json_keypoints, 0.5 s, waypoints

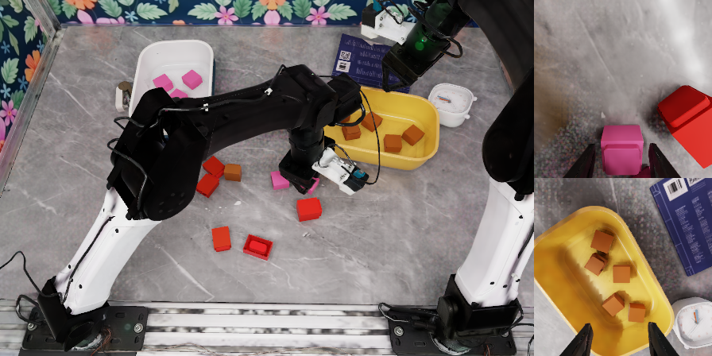R 421 -236 160, 15 17 -97, 72 -69 -1, 49. L 279 -78 23, -8 -10 -99, -84 54 1, 49. Camera -90 -6 701, 48 1 -88, 1 -100 -1
{"right": {"points": [403.5, -256.0, 277.2, 395.9, -211.7, 160.7, 446.0, -259.4, 159.8]}, "left": {"points": [288.3, -65.8, 142.5, 250.3, -59.8, 23.7, 308.2, -96.8, 23.2]}}

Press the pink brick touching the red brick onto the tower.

{"right": {"points": [403.6, -256.0, 276.9, 395.4, -211.3, 160.4, 446.3, -259.7, 159.5]}, "left": {"points": [288.6, -66.3, 140.5, 268.5, -70.4, 21.4, 292.7, -85.5, 21.3]}}
